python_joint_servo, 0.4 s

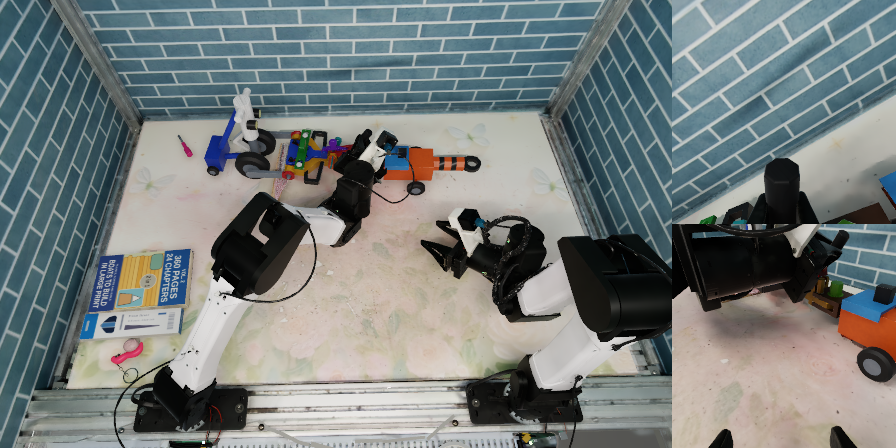R joints 2 99 14 67 -46 -14, 318 -172 80, 63 74 -22, 76 -65 0, 55. L joints -40 140 87 52 -33 30, 540 -34 124, 99 -12 -2, -12 -85 -51, 16. Camera -100 31 833, 51 0 -86, -2 -100 -1
right.servo_j([0.027, 1.722, 0.241, 1.161, -0.807, -0.236])
right.gripper.move(0.055)
left.servo_j([-0.703, 2.439, 1.511, 0.912, -0.580, 0.529])
left.gripper.move(0.016)

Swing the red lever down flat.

left.servo_j([-0.719, 2.532, 1.538, 0.909, -0.597, 0.747])
left.gripper.move(0.000)
